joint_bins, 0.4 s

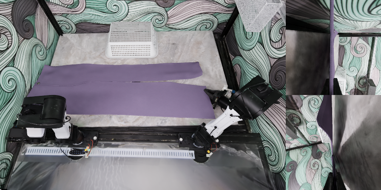R joints -52 102 36 -42 -75 -9, 248 -359 74, 72 65 -23, -26 -5 -96, 5. L joints 97 73 10 7 74 -32, 140 495 80, 94 26 -23, 23 2 97, 5. Camera -183 -49 862, 46 3 -89, 2 -100 -2

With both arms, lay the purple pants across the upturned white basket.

134 92 157 87 124 153 0 113 64 156 83 121 80 0
